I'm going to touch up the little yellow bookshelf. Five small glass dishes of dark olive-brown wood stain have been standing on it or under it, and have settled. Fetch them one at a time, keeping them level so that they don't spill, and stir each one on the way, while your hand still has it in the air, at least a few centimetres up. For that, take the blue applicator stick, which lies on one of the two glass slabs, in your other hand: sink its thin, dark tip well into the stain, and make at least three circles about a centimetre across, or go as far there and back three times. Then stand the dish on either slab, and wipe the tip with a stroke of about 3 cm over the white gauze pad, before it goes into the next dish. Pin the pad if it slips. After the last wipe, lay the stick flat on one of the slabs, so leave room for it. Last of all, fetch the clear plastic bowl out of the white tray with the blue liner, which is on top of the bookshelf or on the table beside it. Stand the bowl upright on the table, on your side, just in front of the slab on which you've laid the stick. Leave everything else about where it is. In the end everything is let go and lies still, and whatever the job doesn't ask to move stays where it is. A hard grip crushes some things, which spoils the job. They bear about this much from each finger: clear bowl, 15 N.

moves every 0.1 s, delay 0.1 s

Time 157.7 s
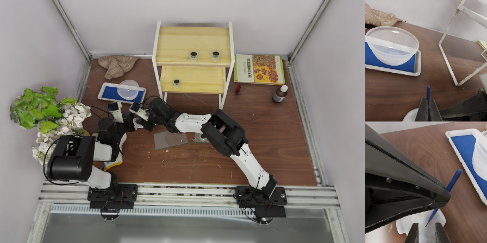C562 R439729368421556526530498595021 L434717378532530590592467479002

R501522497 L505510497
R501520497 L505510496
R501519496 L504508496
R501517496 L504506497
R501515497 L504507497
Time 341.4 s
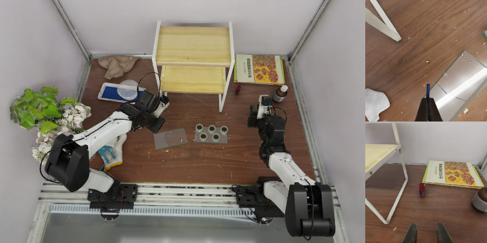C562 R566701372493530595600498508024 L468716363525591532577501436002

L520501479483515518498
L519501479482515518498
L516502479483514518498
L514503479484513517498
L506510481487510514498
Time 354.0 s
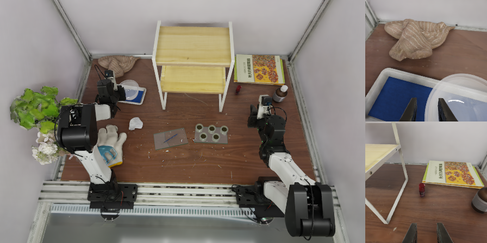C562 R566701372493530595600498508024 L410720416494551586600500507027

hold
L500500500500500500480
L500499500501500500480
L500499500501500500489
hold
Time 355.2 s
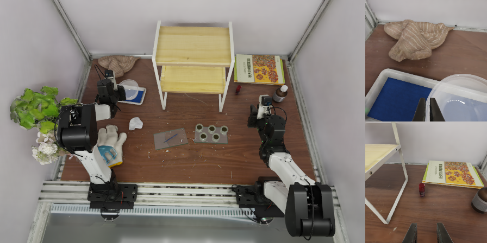C562 R566701372493530595600498508024 L411720416495551586600500506006

hold
L500502498
L500502498
L500503498
L500502499
hold
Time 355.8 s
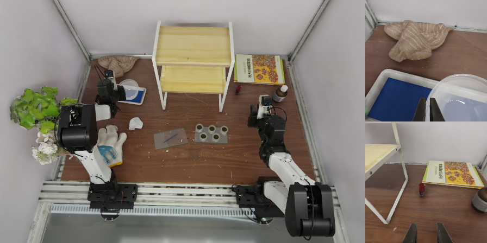C562 R566701372493530595600498508024 L411720416495550586600500506006

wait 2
L500496499
L500492499
L500480499
L500467498
L500449497
L500433498
L500428498
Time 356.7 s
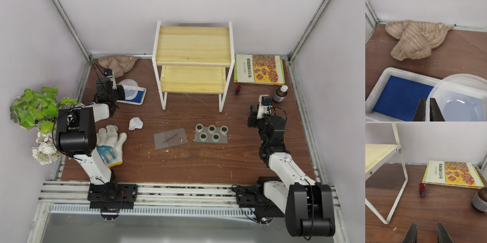C562 R566701372493530595600498508024 L411714415495553585600500506006

L500435494
L500460493
L500481493497500500500
L500493495496500500500
L500493496
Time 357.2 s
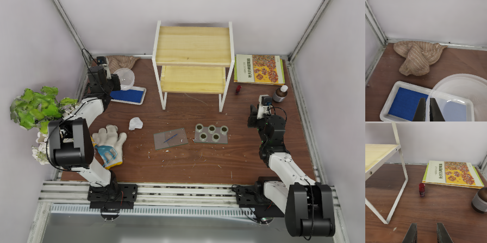C562 R566701372493530595600498508024 L411698415495550586600500506006

L500488499
L500485501
L500484502
L500487501
L500491500
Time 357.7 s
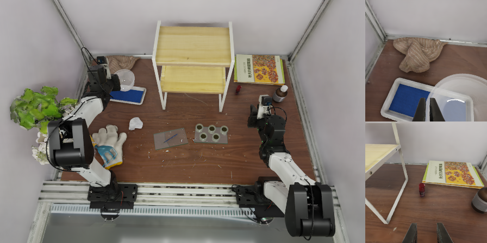C562 R566701372493530595600498508024 L411697414495552585600500506006

L500495500
hold
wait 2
L504500493501502500500
L508499485501505500500
L514500472500509500500
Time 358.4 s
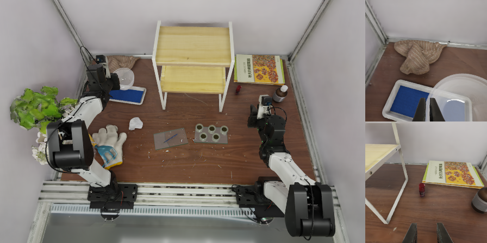C562 R566701372493530595600498508024 L411695414495551586600500506006

L519504462499513500509
L521509460498515499500
L522512458497516499500
L524514457497517499500
L525515455496517500500
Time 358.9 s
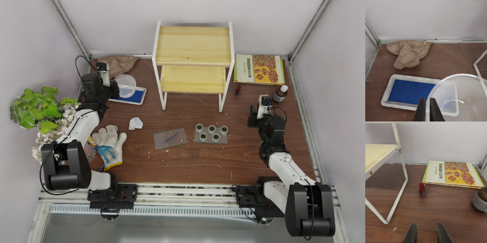C562 R566701372493530595600498508024 L417691400507548587600500491006

L520515467496514500500
L520516467496514499500
L522518464495515499500
L525521456494516499500
L521517466495513499500
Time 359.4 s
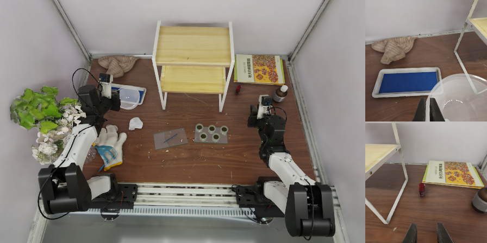C562 R566701372493530595600498508024 L423690387522547585597501475006

L524517468495514499500
L529521467494516499500
L535524462493518499500
L540523462494520499500
L544522464494521499500
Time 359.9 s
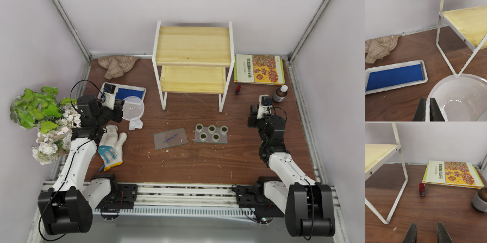C562 R566701372493530595600498508024 L433689374537547580590502457006

L545524465493521499500
L532523474493515499500
L531522474494515500500
L533522473494515500500
L541522468494519500500
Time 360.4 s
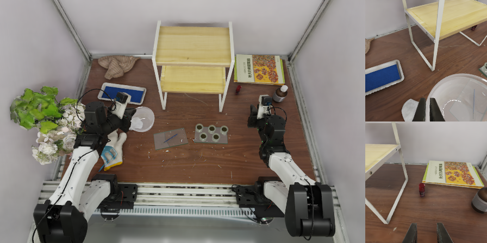C562 R566701372493530595600498508024 L445691365551547572581502441006

L530520475494514500500
L528520475494513500500
L531521473494514500500
L538522468495518500500
L527521476495512500500
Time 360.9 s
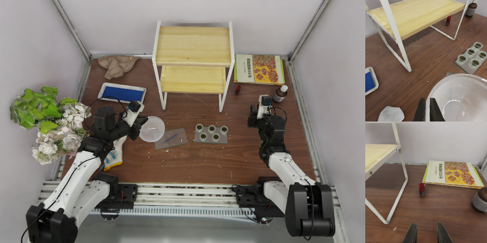C562 R566701372493530595600498508024 L458693356564548560567502426006

L526520477495512501500
L529518476496513501500
L536517472496516501500
L535524472496515501500
L533528475496513501500
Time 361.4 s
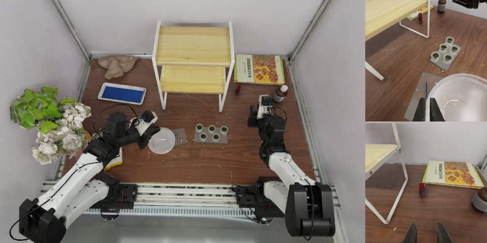C562 R566701372493530595600498508024 L473695344577548543548502412006

L522527484496508501500
L513531492497504501500
L506531498
L504533497
L504524498
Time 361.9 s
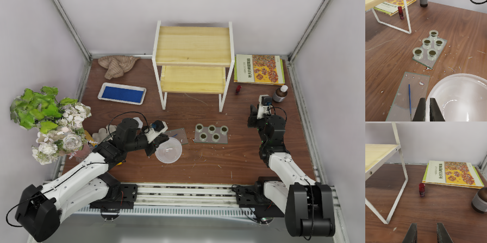C562 R566701372493530595600498508024 L478704339579550535540500408006

L503520499
L503518500
L502521498
L501522497
L500520497
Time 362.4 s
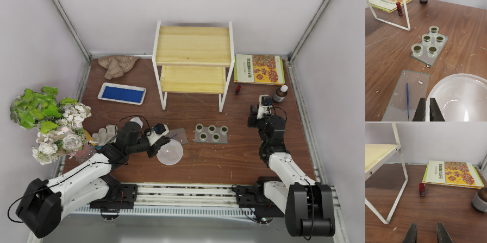C562 R566701372493530595600498508024 L479709340579550535540501408006

L500519498
L500520497
L500520497
L500517497
L500514497
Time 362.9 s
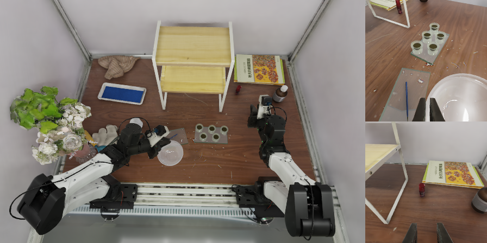C562 R566701372493530595600498508024 L479712340579549535540501408006

L500512496
L499513495497500501500
L499513495496500501500
L499512496496500501500
L500506497
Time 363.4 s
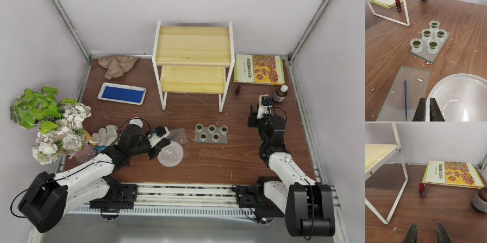C562 R566701372493530595600498508024 L479714339579550535540500408006

L500502498
hold
hold
hold
L500503499
L500505499
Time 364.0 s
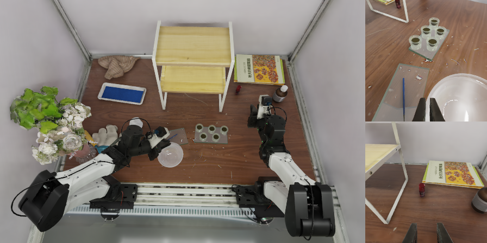C562 R566701372493530595600498508024 L479716339579551534540499409006

L500508500
L501509500
L501509501
L501505501
L501504501
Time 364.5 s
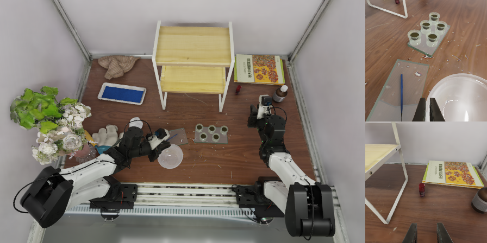C562 R566701372493530595600498508024 L478719339579552534541498409006

L501504501
L501505501
L501504501
hold
hold
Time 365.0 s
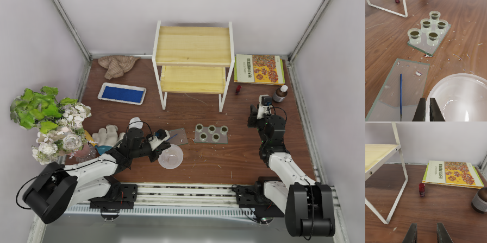C562 R566701372493530595600498508024 L479721339579551534541499409006

hold
hold
L500501499500501500514
hold
L500501499500501501496
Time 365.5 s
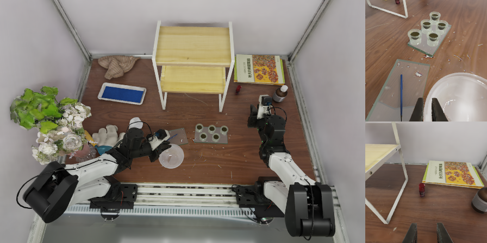C562 R566701372493530595600498508024 L479721339579550535540499409015

L500501499500500500489
L500501500500500500494
hold
hold
hold
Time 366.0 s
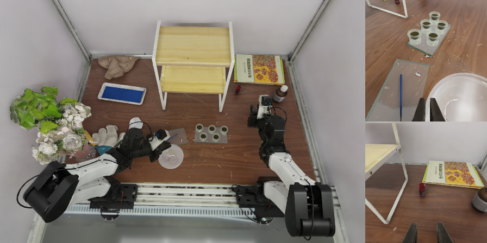C562 R566701372493530595600498508024 L479721339579550534540499409006

L500500499500500501506
L499500499500500501506
L499500500500500501505
hold
hold
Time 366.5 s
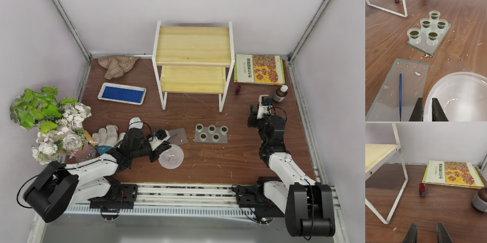C562 R566701372493530595600498508024 L479721339579551534540499408011

hold
L500498501501500500506
L501498501501500500506
L500493501
L499488500
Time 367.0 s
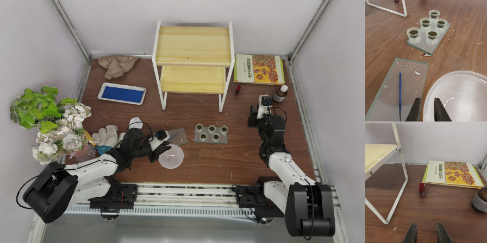C562 R566701372493530595600498508024 L479722338579551534540499408017

L497477500
L495469500
L491460498
L487458494
L485462492495500502500
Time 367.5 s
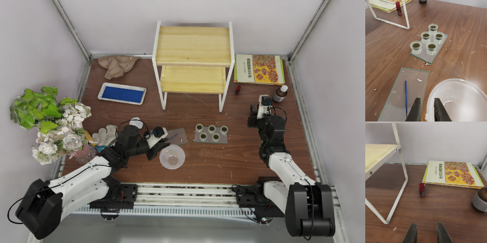C562 R566701372493530595600498508024 L477709338580547536540502408017

L485469490494501503500
L489487490493501503500
L493498492493501503500
L497505494494501502500
L498502498496501501500
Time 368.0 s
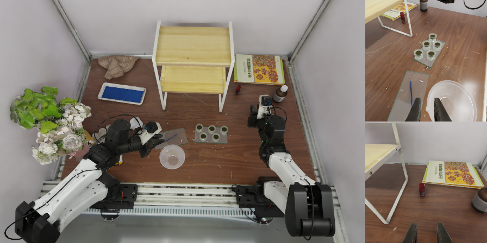C562 R566701372493530595600498508024 L473698336580549536540501408017

L500498500
L500496502
L501495502
L501495502
L501497501
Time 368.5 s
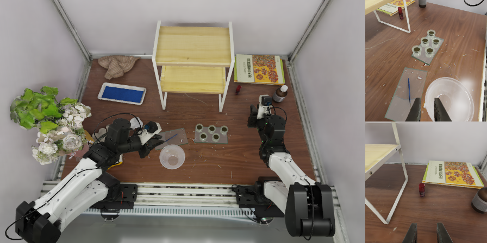C562 R566701372493530595600498508024 L473699336579550534540499408017

hold
hold
hold
hold
hold
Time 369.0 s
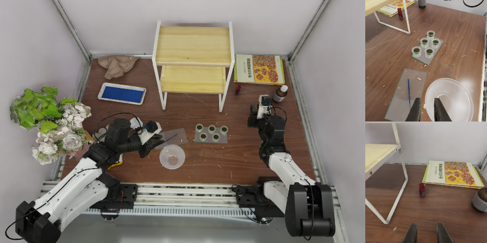C562 R566701372493530595600498508024 L473698336580550534539499408017

hold
hold
hold
hold
hold
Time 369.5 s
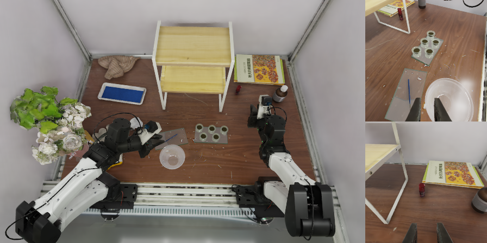C562 R566701372493530595600498508024 L473698336580550534539499408017

hold
hold
hold
hold
hold
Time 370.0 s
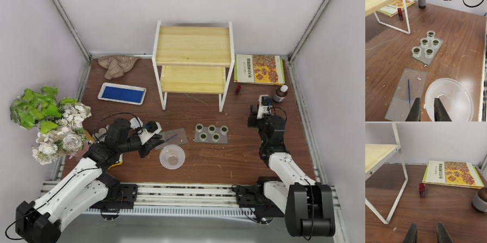C562 R566701372493530595600498508024 L473698336580550534539499408017

done
